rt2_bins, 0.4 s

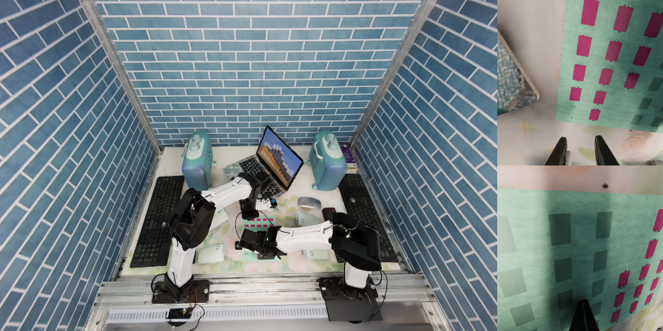R 172 -5 15, 41 2 -91, 91 0 41, 0. L 274 54 63, -1 1 -100, -99 -16 0, 24. Camera -129 64 884, 64 -1 -77, -2 -100 0

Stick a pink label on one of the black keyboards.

0 128 128 128 128 128 128 253 130 125 110 128 127 111 187
